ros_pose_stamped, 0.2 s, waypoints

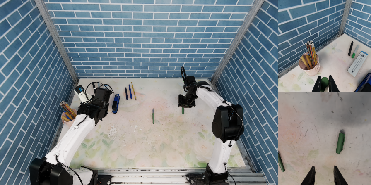R 425 -229 93, 17 12 -98, -11 -98 -14, 29. L 329 349 266, 58 68 -45, 76 -65 0, 12. Camera -120 73 888, 64 -2 -77, -1 -100 1
right_pose: {position: {x: 0.4251, y: -0.2290, z: 0.0925}, orientation: {x: -0.992, y: 0.062, z: -0.083, w: 0.066}}
right_gripper: {position: 0.0294}
left_pose: {position: {x: 0.3288, y: 0.3490, z: 0.2662}, orientation: {x: -0.772, y: -0.355, z: -0.478, w: 0.220}}
left_gripper: {position: 0.0122}

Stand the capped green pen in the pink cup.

right_pose: {position: {x: 0.4077, y: -0.2538, z: 0.0605}, orientation: {x: -0.992, y: 0.128, z: 0.005, w: 0.003}}
right_gripper: {position: 0.0300}
left_pose: {position: {x: 0.3288, y: 0.3484, z: 0.2656}, orientation: {x: -0.773, y: -0.355, z: -0.477, w: 0.221}}
left_gripper: {position: 0.0000}
